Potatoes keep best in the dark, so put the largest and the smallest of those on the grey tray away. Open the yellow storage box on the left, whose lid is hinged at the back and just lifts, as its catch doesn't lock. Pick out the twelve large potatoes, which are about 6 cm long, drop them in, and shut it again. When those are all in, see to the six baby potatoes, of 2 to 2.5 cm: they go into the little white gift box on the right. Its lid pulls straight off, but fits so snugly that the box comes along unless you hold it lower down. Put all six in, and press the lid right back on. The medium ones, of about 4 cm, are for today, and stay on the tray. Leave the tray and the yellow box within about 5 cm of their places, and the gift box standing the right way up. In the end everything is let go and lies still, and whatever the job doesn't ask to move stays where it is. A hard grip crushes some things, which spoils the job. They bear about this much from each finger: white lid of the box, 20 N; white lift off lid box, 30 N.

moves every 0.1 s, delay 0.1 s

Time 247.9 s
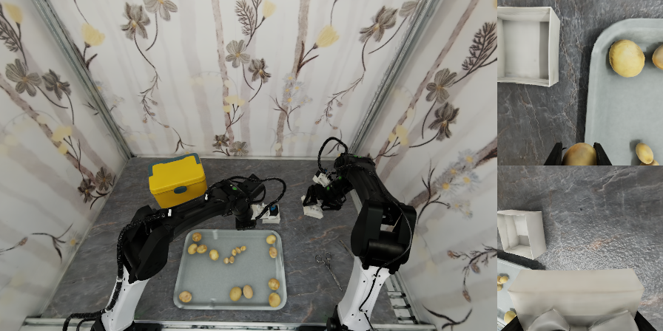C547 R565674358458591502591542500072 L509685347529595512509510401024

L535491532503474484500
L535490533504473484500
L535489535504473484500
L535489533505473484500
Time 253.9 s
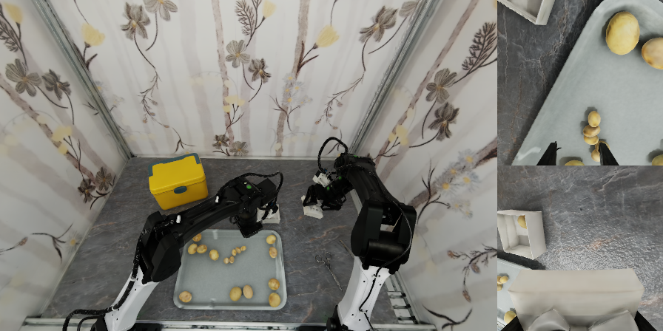C547 R565674359458591502591542500072 L504680335501600502549501413032

L487484484497503502500
L489485487498502502500
L490486489
L491486491
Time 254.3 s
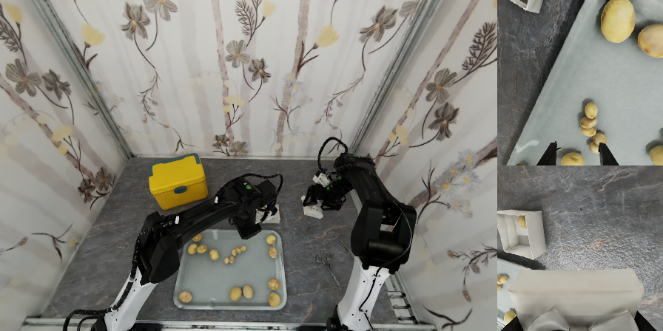C547 R565674359458591502591542500072 L502680333499600500547501412032

L491486492
L492486492
L492486492
L494487494
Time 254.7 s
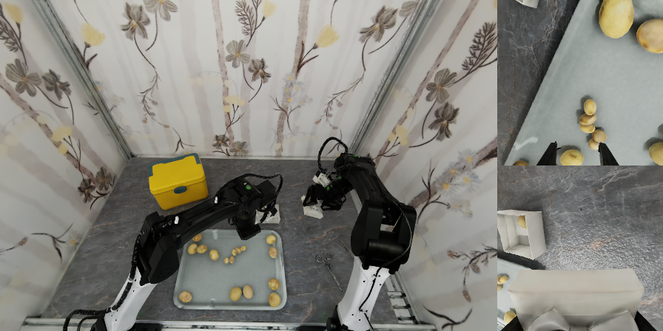C547 R565674359458591502591542500072 L501678332499600500547501412032

L496492496
L498499497
L499502499
L500503499
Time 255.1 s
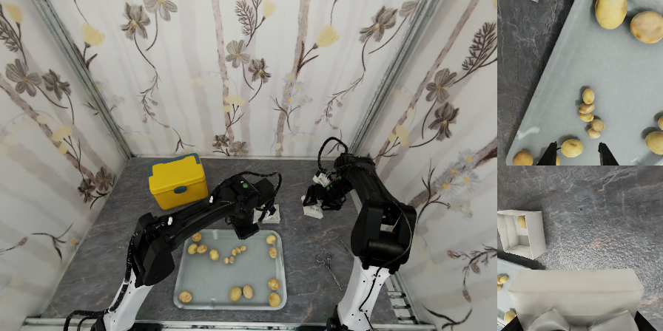C547 R565674359458591502591542500072 L500676331499600500546501411032

hold
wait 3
L501510497
L502520494
L503529492
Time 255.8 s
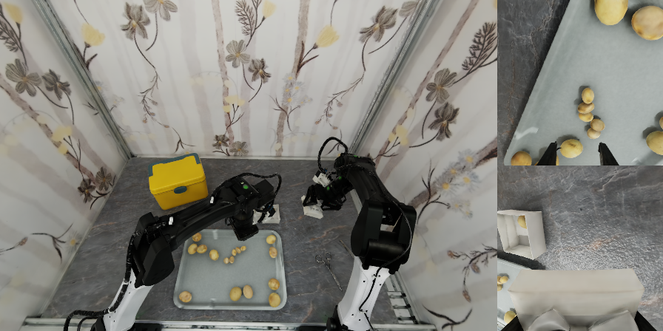C547 R565674359458591502591542500072 L499678330497600499546500411032

L507531496502500497500
L509528501503499495500
L510523506504498495500
L510518508504498495500
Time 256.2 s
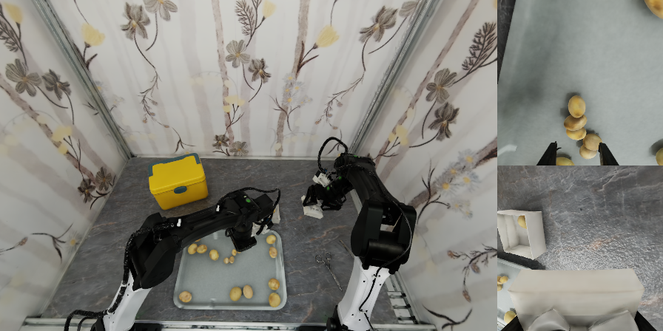C547 R565674359458591502591542500072 L498690326494600496544499410032

L509510508504498495500
L507510506503498496500
L505510505502498497500
L505510504502498498500
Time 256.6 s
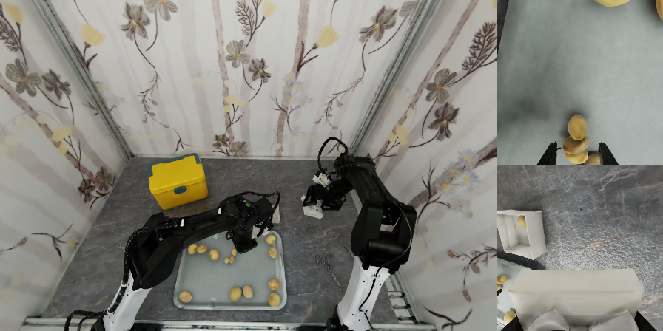C547 R565674359458591502591542500072 L499694327497600498545500410032

L504510504
L503510503
L503511502
L503512502
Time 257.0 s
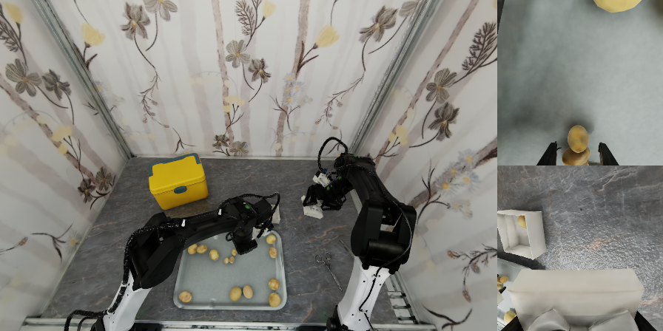C547 R565674359458591502591542500072 L500697327499600499545500411032

L503511502
L502511502
L501509501
L501509501500499500495
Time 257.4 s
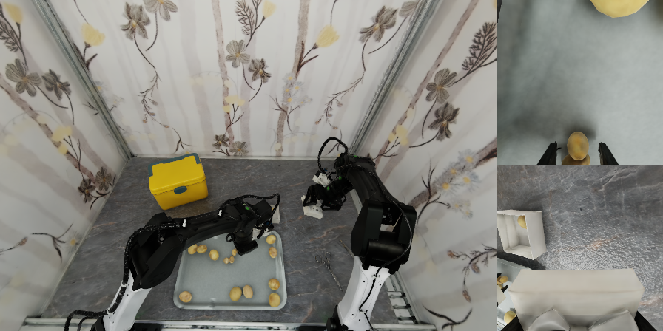C547 R565674359458591502591542500072 L500697328500600500545500411032

L500509501499499501495
L500508501499499501493
L500506501499499501493
L500506501499499501493
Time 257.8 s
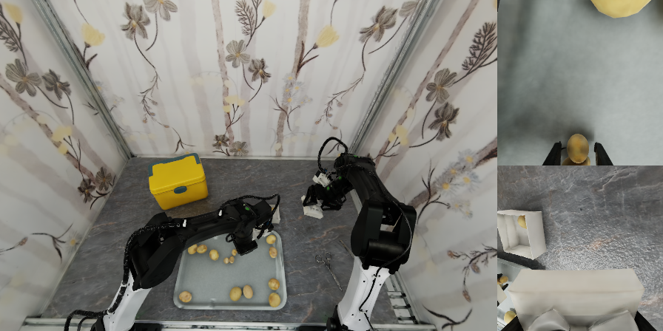C547 R565674359458591502591542500072 L500698328500600500545500411022

L500505501500499501493
L501502502500499500493
L502500502501500499493
L501499502501500499494
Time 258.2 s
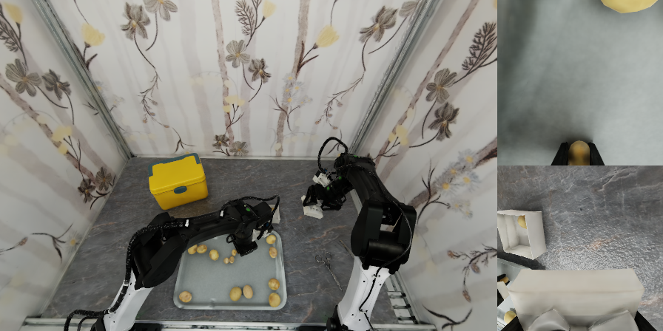C547 R565674359458591502591542500072 L500700327499600499546500411015

L501499502501500499495
L501499501500500499495
L501499501500500500506
hold
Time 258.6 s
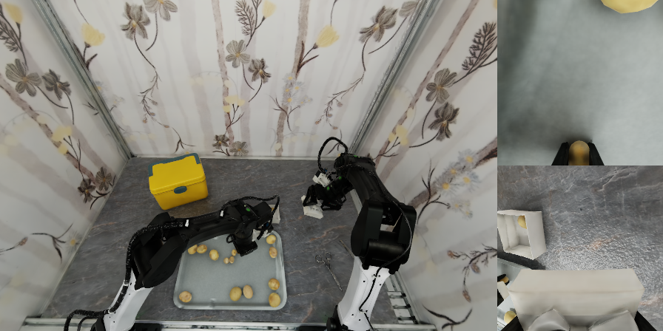C547 R565674359458591502591542500072 L500700327499600499546500411015

hold
hold
hold
hold
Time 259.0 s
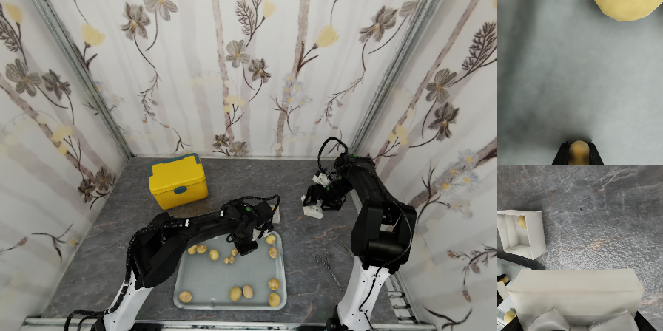C547 R565674359458591502591542500072 L501699328500600500546500411015

hold
hold
hold
L499487499500500499500
L499474499501499498500
